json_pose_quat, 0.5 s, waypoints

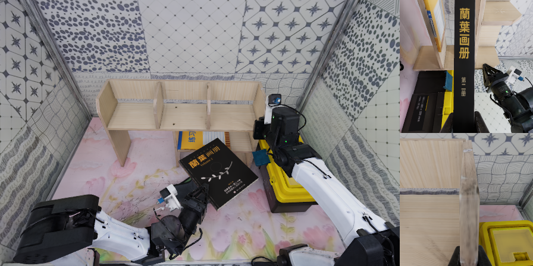R 413 -256 296, 94 -2 -35, -2 -100 1, 12. L 198 -46 202, 88 -48 3, -3 0 100, 17. Camera -117 -17 799, 68 -2 -73, -2 -100 1
{"right": {"position": [0.413, -0.256, 0.296], "rotation": [0.009, 0.822, -0.005, 0.569], "gripper": 0.012}, "left": {"position": [0.198, -0.046, 0.202], "rotation": [0.615, 0.602, 0.351, 0.369], "gripper": 0.017}}

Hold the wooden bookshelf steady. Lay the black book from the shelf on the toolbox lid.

{"right": {"position": [0.381, -0.260, 0.297], "rotation": [0.010, 0.825, -0.007, 0.565], "gripper": 0.044}, "left": {"position": [0.177, -0.143, 0.224], "rotation": [0.669, 0.652, 0.242, 0.261], "gripper": 0.000}}
